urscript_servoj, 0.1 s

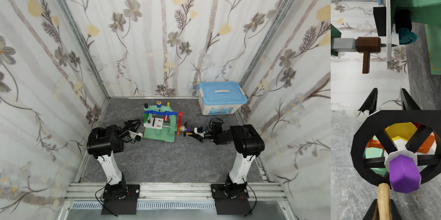R joints 6 112 40 30 -67 -55, 338 -118 59, 21 95 -25, 96 -14 25, 16. L joints 12 113 31 82 60 90, 393 241 127, 67 -74 -1, -1 1 -100, 32. Camera -126 60 897, 63 0 -78, 0 -100 0
servoj([0.1024, 1.9527, 0.6923, 0.5288, -1.1728, -0.9532]) # right
rq_move(211) # right
servoj([0.2085, 1.9751, 0.5349, 1.4289, 1.0419, 1.5750]) # left
rq_move(169) # left

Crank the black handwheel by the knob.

servoj([0.1169, 1.8654, 0.6022, 0.5626, -1.1636, -0.9245]) # right
rq_move(251) # right
